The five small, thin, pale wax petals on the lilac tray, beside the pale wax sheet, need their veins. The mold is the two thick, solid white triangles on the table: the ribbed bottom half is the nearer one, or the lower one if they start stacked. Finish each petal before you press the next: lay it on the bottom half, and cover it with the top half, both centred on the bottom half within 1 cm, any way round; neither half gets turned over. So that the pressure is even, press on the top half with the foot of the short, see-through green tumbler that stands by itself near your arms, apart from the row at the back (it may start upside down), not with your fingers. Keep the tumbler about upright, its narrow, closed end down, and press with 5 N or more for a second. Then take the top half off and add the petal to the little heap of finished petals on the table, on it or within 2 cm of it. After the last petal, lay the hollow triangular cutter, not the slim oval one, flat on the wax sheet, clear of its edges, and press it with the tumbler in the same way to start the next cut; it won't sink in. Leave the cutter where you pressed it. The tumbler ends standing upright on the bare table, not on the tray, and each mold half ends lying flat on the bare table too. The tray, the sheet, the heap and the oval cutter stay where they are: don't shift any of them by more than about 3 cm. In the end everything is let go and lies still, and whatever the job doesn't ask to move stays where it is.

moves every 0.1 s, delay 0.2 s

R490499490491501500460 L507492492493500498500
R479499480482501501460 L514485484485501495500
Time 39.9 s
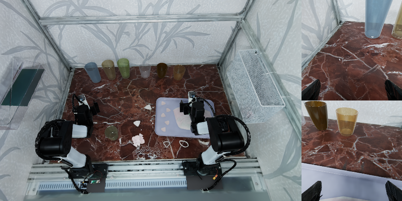C560 R565724383496540591599491508096 L404724376466538586594508534095

R465495466470502501465 L523472473476501491500
R460493458461506502486 L530469464467501489500
R461504446451508500492 L535489449456501488500
R466518434444510498500 L537510434447500488500
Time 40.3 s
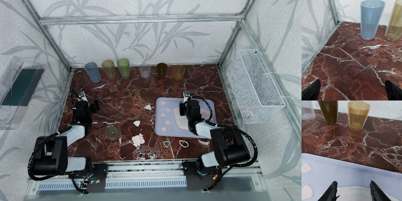C560 R552718377491555583599495515043 L410708375471546584595504531095

R471528424440511495500 L540526421444500488500
R473529421439511494500 L542526414446500488500
R475535422444511493500 L542526413449499489500
R475537423450510495500 L538528415452498490500
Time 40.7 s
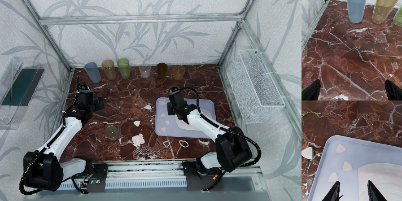C560 R533720362493590543599501513042 L427706361484580558597502524095

R478538431458509496500 L537526418454498491500
R481534442466508497500 L537518421456498491500
R490519462478507498500 L533512431462497492500
R496507477487506499500 L527508439467497493500
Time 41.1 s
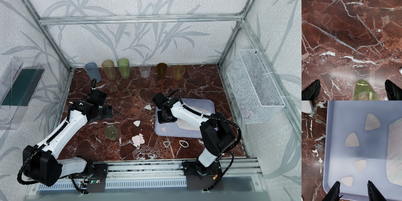C560 R525732346499600509600501509042 L440711344494596526598501520095

R501498487492504499500 L514505455476496496500
R503497491494503498500 L504502469483496499500
R504498492495502498500 L498501479489497501500
R505499491495502497500 L497500484492498501500
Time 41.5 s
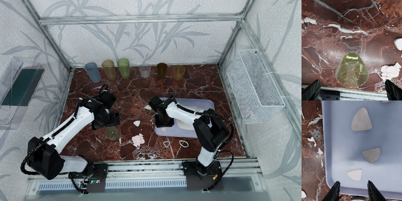C560 R523733343498600503600502505042 L448713333501600506598498521095

R505500492496501497500 L496501486493498502500
R504500495497501498500 L496501486493499502500
R502500497 L496500488494499502500
L497500492496500501500
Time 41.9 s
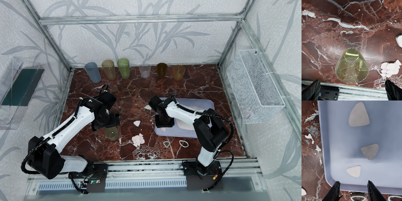C560 R525733341500600499600500503042 L448713331501600501597499523095

L498500495
L499500498
hold
hold
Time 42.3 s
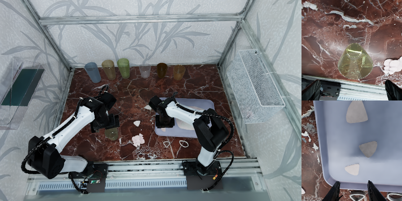C560 R525733340501600498600499503042 L447713329500600499597500523095

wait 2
R499513500 L502500500
R498525500 L504500499
R498527499 L506502498
R500523498 L507503497
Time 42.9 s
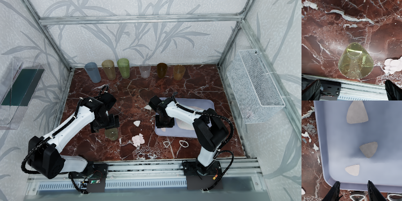C560 R524736341501600498600499503042 L448713329500600498597500523095

R499516499 L505508498
R499513500 L502512500
R500512498 L501520500
R502509497 L500526500
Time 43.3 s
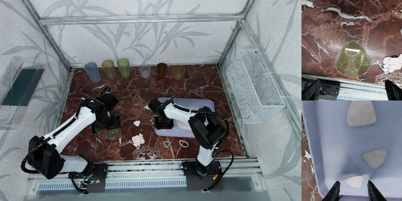C560 R524741341500600499600500503042 L449714328500600498598500522095

R502506497 L501528501
R502505497 L502526503
R502505496 L503522504
R503505496 L502516504
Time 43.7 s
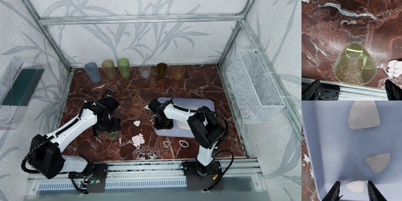C560 R524741341500600499600500503042 L449721327499600497597501522095

R503504496 L502514503
R502503497 L501513503
R502503497 L501515501
R502503497 L500515501
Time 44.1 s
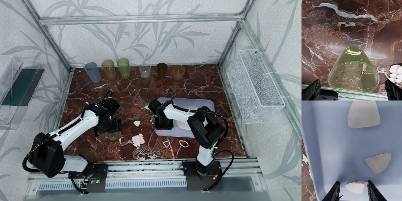C560 R524742341500600499600500503042 L449724328500600498597500522095

R502503497 L500515501
R502503497 L500513501
R502503497 L500510500
R502503497 L500508500
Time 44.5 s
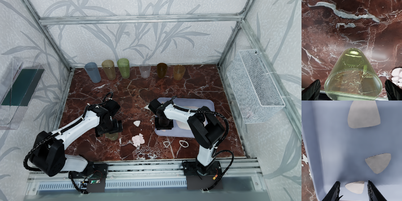C560 R524742341500600499600500503042 L449727328500600498597500522095

R502503497 L499506500
R502503497 L499506499
R502503497 L499506499
R502503497 L499506499
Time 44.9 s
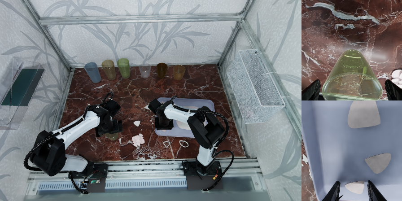C560 R524742341500600499600500503042 L450727328501600499597500522095

R502503497 L499505499
R502503497 L499503500
R502503497
R502503497
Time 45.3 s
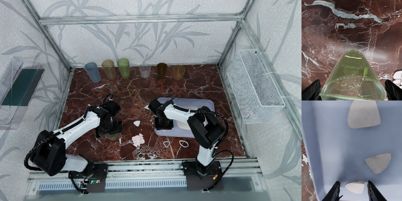C560 R524742341500600499600500503042 L449729328500600499597500523095

R502503497
R502503497
R502503497
R502503497499500499476 L500500499500500501460
R502503497499500499476 L500500499500500501460
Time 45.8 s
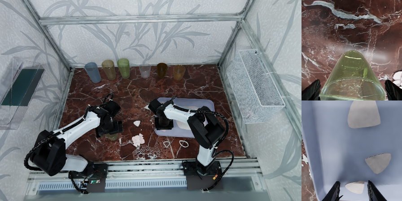C560 R524742341499600499600501503037 L449729328500600499597500523086

R502503496499500499486 L500500499499500501475
R502503497499500499492 L500500499499500500480
R502503497499500499492 L500500500499500500480
R503503497499500499492 L500500500499500500480
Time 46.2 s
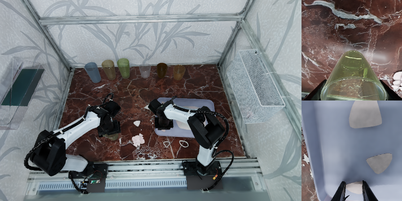C560 R524742341499600499600501503026 L449729328500600499597500523072

R502503497
R502503497
R503503497
R502503497
R502490497
R502476497
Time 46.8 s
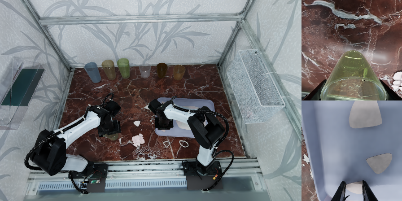C560 R524742341499600499600501503026 L449729328500600498597500523072

R495469499499501499490 L500483499
R486461504500503500490 L500467499
R463466514502507502490 L495458505
R449476519502511502490 L489456511
R441489519500514500490 L473470520
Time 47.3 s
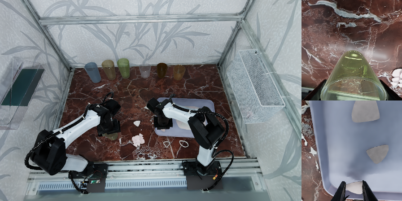C560 R520735341500600498600500502026 L450723329500600498597501523072

R441496518498516499490 L460482529
R441494519499517499490 L462492528
R441491520499517499490 L472496523500505500490
R454492516500515499490 L487494513502507500490
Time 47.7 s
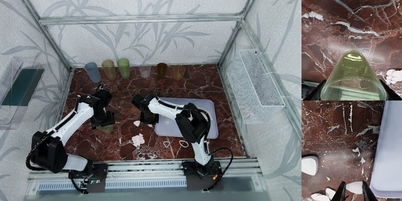C560 R496735349499600499599501489026 L438717338500600496596501529072

R469495510499512499490 L496492508503506499490
R490499502498509497490 L499492505503504499490
R499500501498506498490 L499493504503503500490
R502501501499504499490 L499493504503502500490
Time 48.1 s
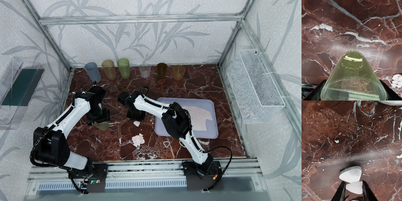C560 R484736351500600499598500479026 L436718340500600496597501524072

R501501502 L499493504503501499490
R501501502 L499493504
R501500502 L499495502
R500499503 L500496501
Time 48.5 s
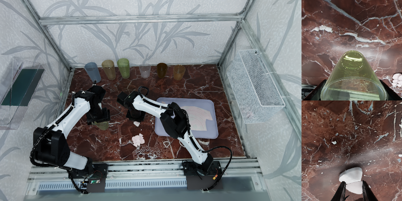C560 R485737351501600498597499477026 L436717340500600497597501523072

R499498503 L500497500
R499498503 L500497500
R499498503
R499498503
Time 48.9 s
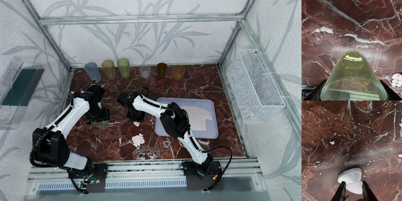C560 R485737351501600498597499477026 L436716341500600498597500522072

R499498503
R499498502
R498497502
R498497501
R499497501
hold
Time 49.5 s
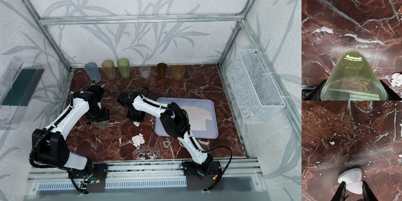C560 R485737351500600498597499477026 L436716341500600498597500522072

hold
R499501499
R498504499
R498504499
R499503500
R499505500
R499506500
R499506500
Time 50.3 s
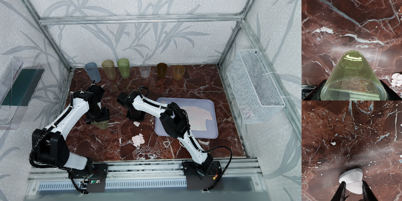C560 R485737351500600498597499476026 L436716341500600498597500523072

R500506500
R500506499
R501506499
R501505499
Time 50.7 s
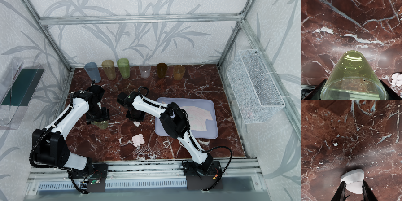C560 R484738352499600499597500476026 L436716341500600498597500523072

R501505499
R501505499
R502504498
R502503498
R502502498
hold
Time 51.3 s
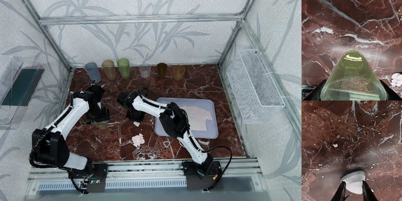C560 R484739351500600498597499476026 L436716341500600498597500523072

hold
hold
hold
hold
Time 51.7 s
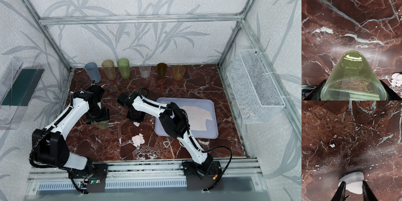C560 R485739351500600498597499476026 L436716341500600498597500523072

R499499500500499500514
R499499500500499500513
R499499500500500500509
hold
hold
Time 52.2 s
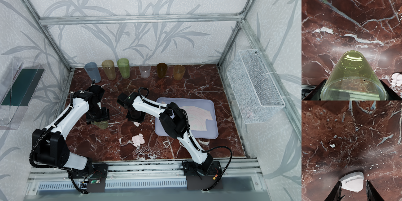C560 R485739351500600498597499476038 L436716341500600498597500523072

hold
R500491500
R500483501
R502479505500497500521
R505478508500494500521
